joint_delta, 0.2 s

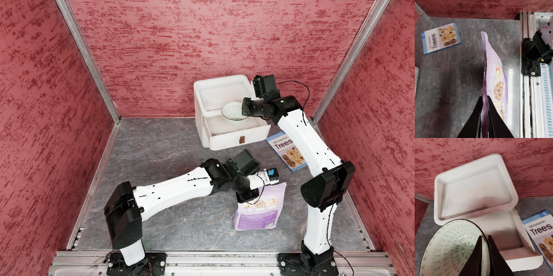R joints 23 116 126 -52 5 21, 507 -107 308, 72 20 -66, 9 -98 -20, 12. L joints -61 99 86 -39 10 18, 196 -113 202, 13 -62 -78, -99 -14 -6, 11. Camera -123 60 879, 64 -1 -77, 0 -100 1

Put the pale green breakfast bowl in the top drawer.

R500495504502501500494 L496512498535465486489
